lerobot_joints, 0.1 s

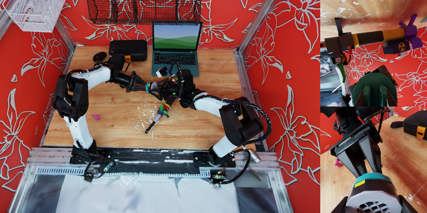R joints 31 92 47 21 -36 3, 318 2 154, 32 88 -35, 86 -42 -30, 62. L joints -15 111 75 -37 69 -96, 332 47 138, -14 -93 -34, 95 -22 21, 26. Camera -154 -33 869, 46 0 -89, 2 -100 1
{"right_j1.pos": 31.3, "right_j2.pos": 92.2, "right_j3.pos": 46.6, "right_j4.pos": 21.0, "right_j5.pos": -36.5, "right_j6.pos": 3.0, "right_grip.pos": 64, "left_j1.pos": -15.0, "left_j2.pos": 110.9, "left_j3.pos": 75.4, "left_j4.pos": -36.6, "left_j5.pos": 69.0, "left_j6.pos": -95.8, "left_grip.pos": 27}

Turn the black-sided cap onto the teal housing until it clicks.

{"right_j1.pos": 31.3, "right_j2.pos": 92.5, "right_j3.pos": 46.8, "right_j4.pos": 21.2, "right_j5.pos": -36.3, "right_j6.pos": 21.4, "right_grip.pos": 57, "left_j1.pos": -15.5, "left_j2.pos": 110.7, "left_j3.pos": 75.6, "left_j4.pos": -33.8, "left_j5.pos": 70.0, "left_j6.pos": -93.3, "left_grip.pos": 16}
